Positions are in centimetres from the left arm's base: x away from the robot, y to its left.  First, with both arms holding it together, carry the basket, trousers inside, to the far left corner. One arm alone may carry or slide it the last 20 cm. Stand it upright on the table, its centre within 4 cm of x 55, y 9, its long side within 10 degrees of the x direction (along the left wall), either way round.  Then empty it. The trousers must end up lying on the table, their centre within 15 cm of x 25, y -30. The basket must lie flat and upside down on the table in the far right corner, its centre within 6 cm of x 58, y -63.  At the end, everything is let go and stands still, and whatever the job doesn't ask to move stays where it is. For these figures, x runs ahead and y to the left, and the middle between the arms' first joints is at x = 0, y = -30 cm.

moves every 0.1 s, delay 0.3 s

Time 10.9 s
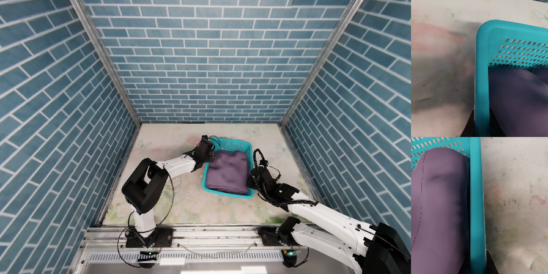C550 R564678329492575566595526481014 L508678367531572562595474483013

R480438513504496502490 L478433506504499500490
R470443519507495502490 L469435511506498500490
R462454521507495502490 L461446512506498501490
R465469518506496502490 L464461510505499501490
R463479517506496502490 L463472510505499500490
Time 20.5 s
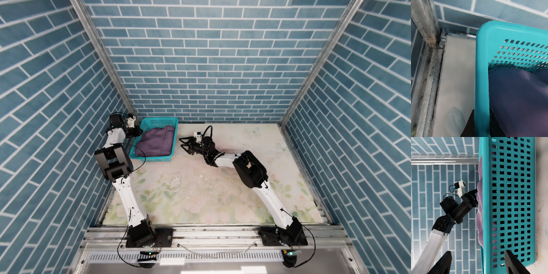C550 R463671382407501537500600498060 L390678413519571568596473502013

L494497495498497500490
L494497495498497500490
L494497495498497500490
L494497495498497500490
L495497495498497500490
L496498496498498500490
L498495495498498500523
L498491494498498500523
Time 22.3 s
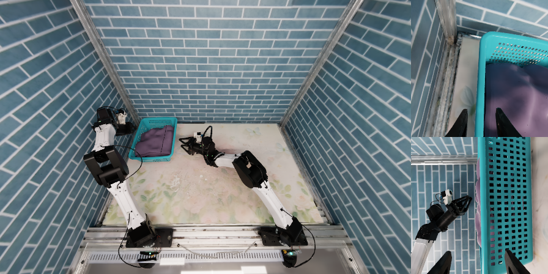C550 R463671382407501537501600498060 L386660401511575565597478510035

L553483483494508509505
L551490485493507509505
L548495485493506509500
L537493489495505507500
L531492492497503506500
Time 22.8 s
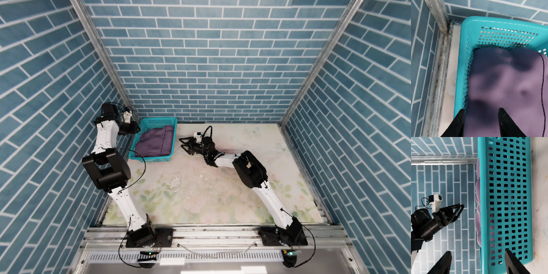C550 R463671382407501537501600498060 L400655392507583555599487507043

L527491494499502506500
L527492494499502505500
L525490495500502504500
L526488498501503503500
L522488498501502502500
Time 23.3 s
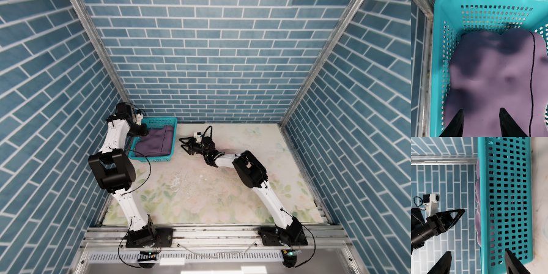C550 R463671382407501537501600498060 L410658389502588547600495505043

L520489498502502502500
L519490499502502502500
L520491500502502502500
L521490502503502502500
L519490502503502501500
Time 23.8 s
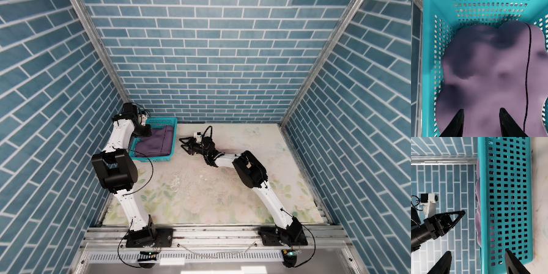C550 R463671382407501537501600498060 L414658388500590544600498504043

L516489501503502501500
L513488501504502500500
L512488501504502500500
L513488501504502500500
L513487502504502500500
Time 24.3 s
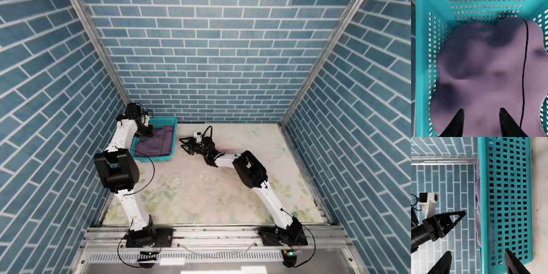C550 R463671382407501537501600498060 L416659388498590543600501504043

L513487502504503500500
L513487502504503500500
L513487502504503500500
L513486502504503500500
L513487502504503500500
L513487502504503500500
L513487502504503500500
L513487502504503500500
L513487502504503500500
L512487502504503500500
L508489501504502500500
L504494501
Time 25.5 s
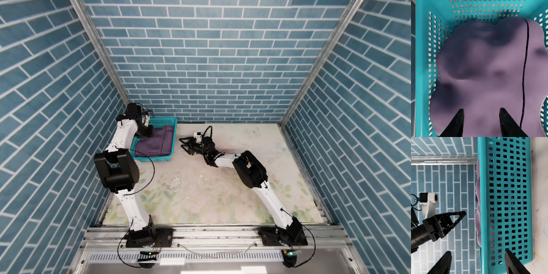C550 R463671382407501537501600498060 L417659388498590543600501504043

L501499502
L501501503
L501501503
L501501503
L501501503
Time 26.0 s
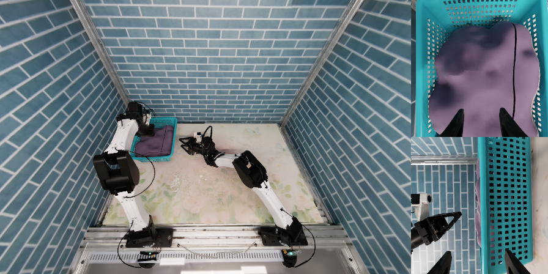C550 R463671382407501537501600498060 L419656388498589545600501502043

L501501503
L501501503
L501501502
L501501502
L501501502
L501500502
L501500502
R497501501 L501504503
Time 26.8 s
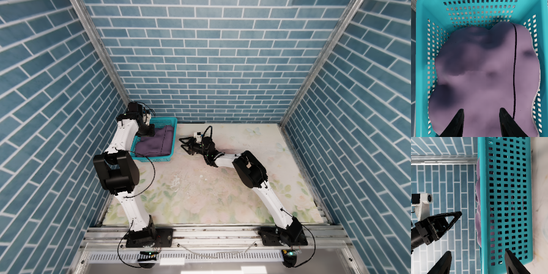C550 R463671382407501537501600498060 L419656388498589546600501502043

R494502503 L502508504500500499500
R487504506 L502518506
R482508510 L503526509499499499500
R476519512 L503539510498499499500
R472532511495499497500 L503547511497499499500
R471537509494500495500 L502556507494500499500
R473534507494500495500 L501561502491499499500
R480530504494501495471 L501557497489499499500
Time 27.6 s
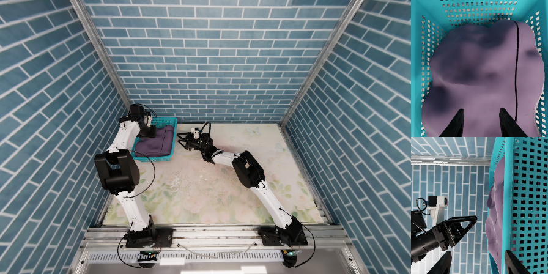C550 R457664387407495536496600503060 L420662389498589546600501502043

R483526502495501496471 L503553492488500498500
R487524497495500496460 L505557487485500497500
R489519494496500497469 L507560484484500496500
R492521494496500497482 L507560483483500496460
R495520498496501497500 L507560483483500496460
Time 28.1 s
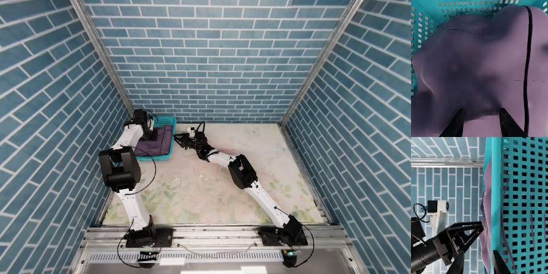C550 R451668390407497537498600501019 L419669391497589545600502503043

R498519500497501498500 L508559481482501495476
R498518500497501498500 L508557479482501495500
R498516500498501498500 L508556478482501495500
R498516500498501498500 L508556478482501495500
R498516500498501498500 L508550480483501495500
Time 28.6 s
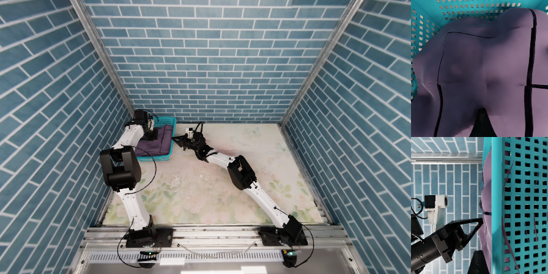C550 R449669389407499536499600500000 L418670392496589546600503504000

R498516500498501498500 L508544481484501495500
R498516500498501498500 L507531485487501496500
R498515500 L506517488489501496500
R498514500 L506503491492501496500
R498509500 L505490495495501497500
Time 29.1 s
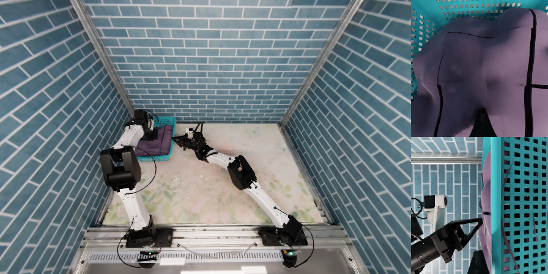C550 R449669389407499536499600499000 L418670392496589546600503504000

R499505499 L504485499498501498500
R499505499 L502474502503501498500
R499505499 L502466502506501499500
R499505499 L502460501508501499500
R499505499 L502448501511501499500
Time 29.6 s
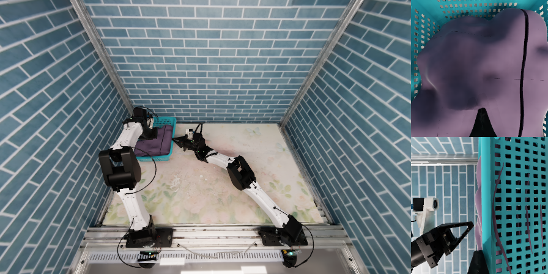C550 R449671389407500536500600499000 L419666391497590544600502504000

R499505499 L502442501514501499500
R499505499 L502441499514501499500
R499505499 L502457500511501499500
R499505499 L502458500511501499500
R499505499 L501458500511500499500
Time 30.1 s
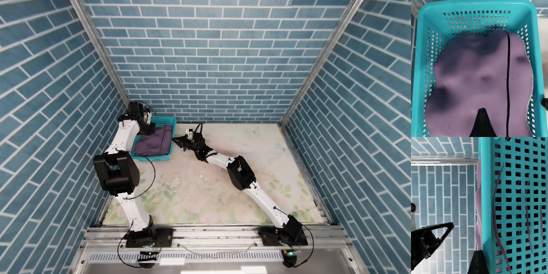C550 R449671389407500536500600499000 L420652391497585552600502503000

R499505499 L500451500513500499500
R499505499 L499455501512500499500
R500505499 L499451501513500499500
R500505499 L498450500513500499500
R500505499 L497447499514500499500
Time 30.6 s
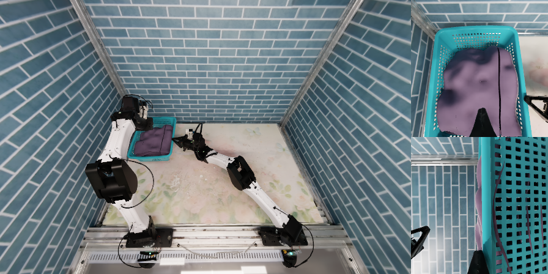C550 R449671389407500537500600499000 L421636389497577563600502502000

R500505499 L497456499512500499500
R500505498 L498453498512500500500
R500505499 L498452498513500499500
R500505499 L498449499514500499500
R500505499 L498455498512500499500
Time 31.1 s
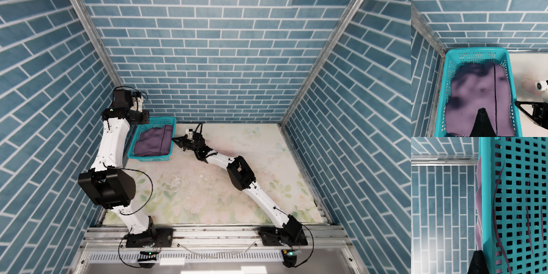C550 R449671389407500537500600499000 L421623388497569572600502503000

R500505499 L498457498511500500500
R500505499 L498462499510500499500
R500505499 L498467499509500499500
R500505499 L498471499508500499500
R500505499 L497473498507500499500
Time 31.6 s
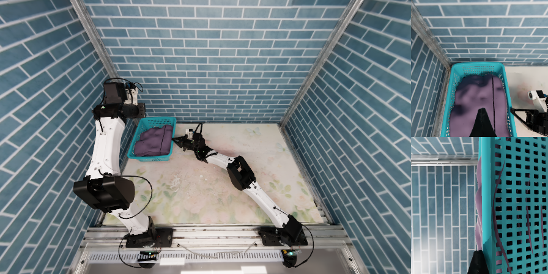C550 R449671389407500537500600499000 L421608387497560580600502503000

R500505499 L497475499507501499500
R500505499 L497477499506501500500
R500505499 L498479499506500500500
R500505499 L499479499506500500500
R500505499 L498479500506500500500
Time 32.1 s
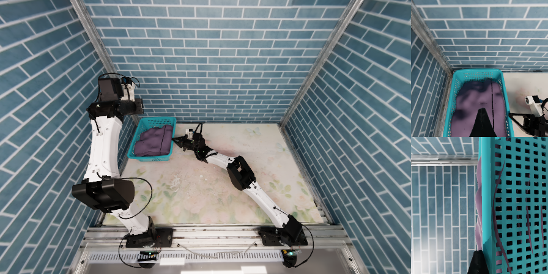C550 R449671389407500537500600499000 L421601387497555583600501503000

R500505499 L498479500506500500500
R500505499 L498481500506501500500
R500505499 L498486501504501499500
R500504499 L498489501504501499500
R500504499 L498489501504500500500
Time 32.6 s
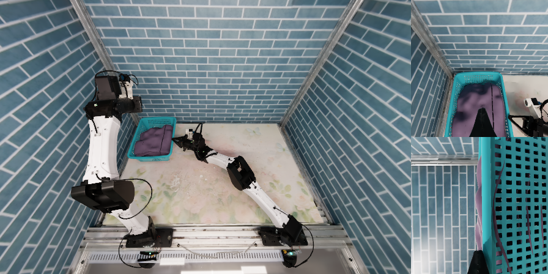C550 R449671389407500537500600499000 L421598386496553585600502503000

R500504499 L498490501504500500500
R500504499 L498490501504500500500
R500504499 L498490502504500500500
R500504499 L498491502503500500500
R500504499 L497492503503500500500
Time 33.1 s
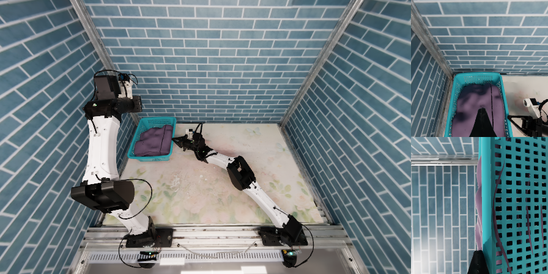C550 R449671389407500537500600499000 L421597386497552585600501503000

R500504499 L497492503503500500500
R499504499 L498492503503500500500
R499504499 L498491502503500500500
R499504499 L497492502503500500500
R499504499 L497492503503500500500
